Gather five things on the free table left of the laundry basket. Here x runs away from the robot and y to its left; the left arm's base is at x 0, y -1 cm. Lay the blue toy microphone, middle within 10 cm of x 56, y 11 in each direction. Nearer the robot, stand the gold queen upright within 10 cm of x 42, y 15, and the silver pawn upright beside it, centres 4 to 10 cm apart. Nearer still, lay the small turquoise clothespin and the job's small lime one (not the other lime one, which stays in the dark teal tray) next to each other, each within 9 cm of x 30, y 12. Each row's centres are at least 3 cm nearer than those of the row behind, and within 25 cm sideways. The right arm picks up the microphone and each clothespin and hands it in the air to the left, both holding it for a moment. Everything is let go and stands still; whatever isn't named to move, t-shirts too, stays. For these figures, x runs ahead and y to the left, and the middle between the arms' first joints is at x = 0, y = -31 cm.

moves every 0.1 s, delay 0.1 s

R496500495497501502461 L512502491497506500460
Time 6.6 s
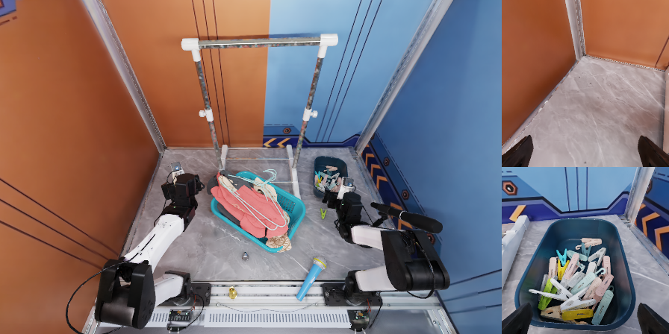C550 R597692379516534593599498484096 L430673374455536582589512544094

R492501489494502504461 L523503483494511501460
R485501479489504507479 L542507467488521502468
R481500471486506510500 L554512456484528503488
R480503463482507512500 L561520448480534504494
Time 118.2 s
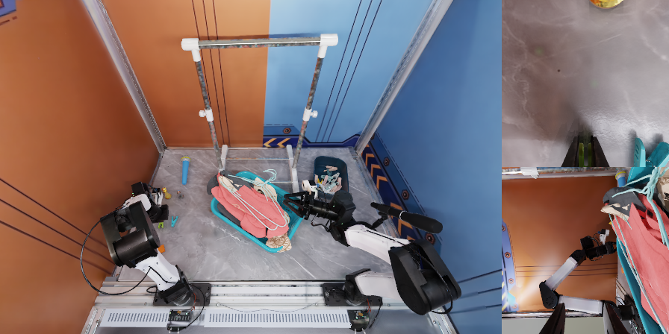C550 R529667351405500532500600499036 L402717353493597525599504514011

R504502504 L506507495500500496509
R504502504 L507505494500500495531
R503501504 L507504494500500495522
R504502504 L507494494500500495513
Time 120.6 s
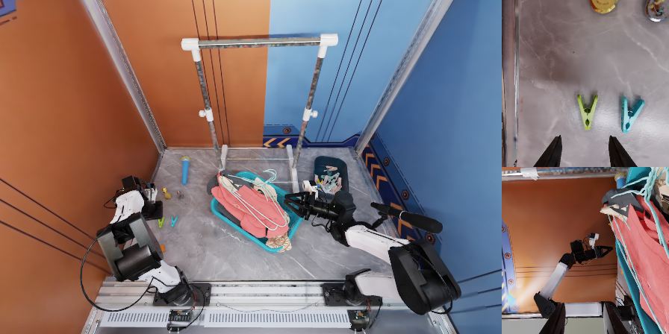C550 R530667351406500533500600499036 L402702348493597522599504514043

R501500502 L505498500503501496500
L506498500503501496500
L505498500503501496500
L506498500503500496500
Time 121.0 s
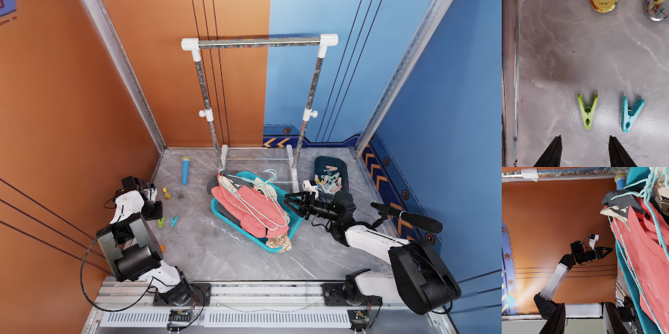C550 R530667351406500534500600499036 L402702348493597522599504514043

L506498500503500496500
L506498500503500496500
L506498500503500496500
L506498500503500496500
L505499500502500497500
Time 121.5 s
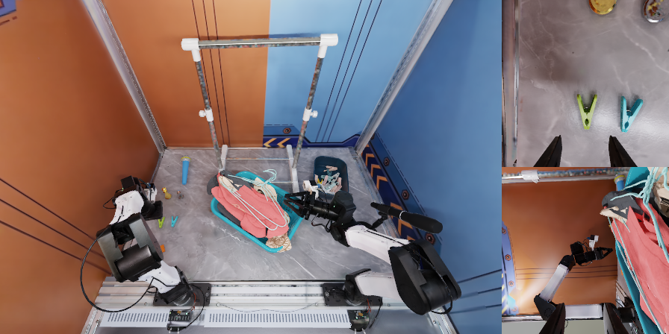C550 R530667352406500534500600499036 L402702348494597524599503514043

L504501499
L503503498
L503503498
L502503498
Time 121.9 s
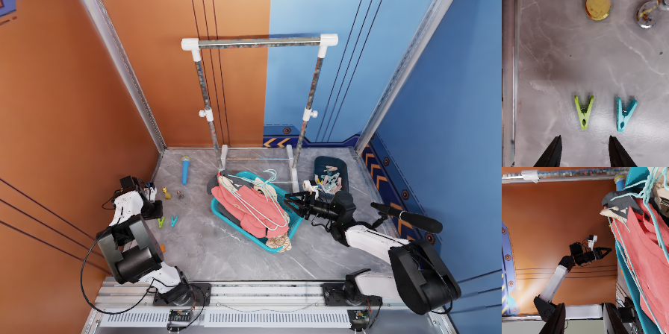C550 R530667352406500534500600499036 L403701349495596526599501514043

L502504497
L502503497
L502503497
L502504497
L502504497
L502504497
L502504497
L502504497
L501503498
L501502499
hold
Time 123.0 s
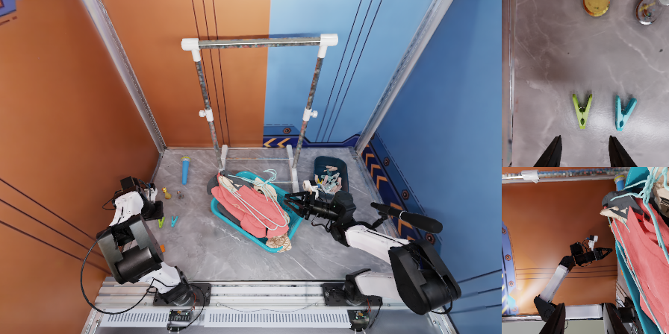C550 R530667352406500534500600499036 L403701348496597525599501514043

done
